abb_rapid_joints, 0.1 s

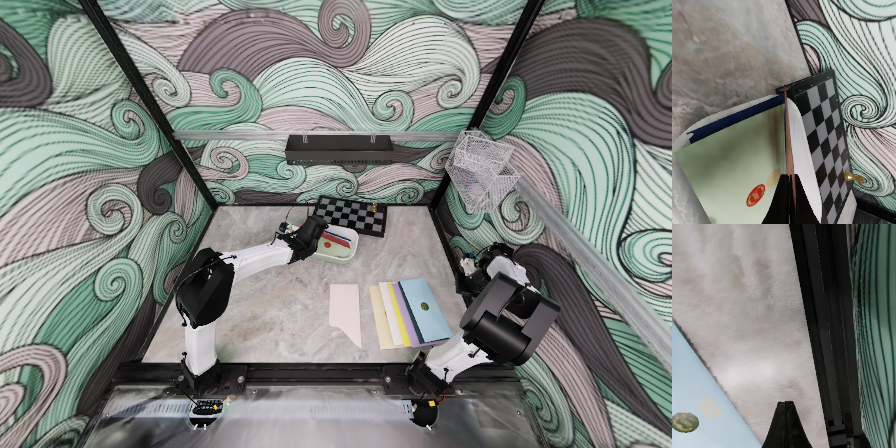R joints -41 99 65 -49 -3 -28, 254 -511 64, 14 -4 -99, -22 -98 0, 0. L joints -38 118 84 -11 -31 -93, 470 34 127, 80 1 -60, 56 -39 73, 2. Camera -59 -63 801, 65 0 -76, 0 -100 0
T_ROB_R: MoveAbsJ [-41.0,99.0,65.1,-49.3,-3.1,-27.8], vmax, fine, tool0;
T_ROB_R: g_MoveTo 0.0;
T_ROB_L: MoveAbsJ [-38.5,117.5,84.2,-11.3,-31.1,-93.4], vmax, fine, tool0;
T_ROB_L: g_MoveTo 1.7;

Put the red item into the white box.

T_ROB_L: MoveAbsJ [-38.5,117.3,83.2,-11.7,-31.2,-92.7], vmax, fine, tool0;
T_ROB_L: g_MoveTo 0.0;
